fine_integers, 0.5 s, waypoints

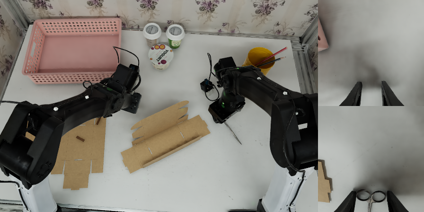R 343 -224 13, -2 -1 -100, 59 -81 0, 44. L 401 95 30, 45 -14 -88, -34 -94 -2, 28. Camera -24 -2 842, 44 0 -90, -1 -100 0
34328,-22367,1311,29800,9762,-280,4369,40058,9477,2976,29397,-5185,7460,2776

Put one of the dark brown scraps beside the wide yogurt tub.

33863,-22099,811,29963,9832,-581,3874,36918,14568,4781,28793,-5053,8615,2800
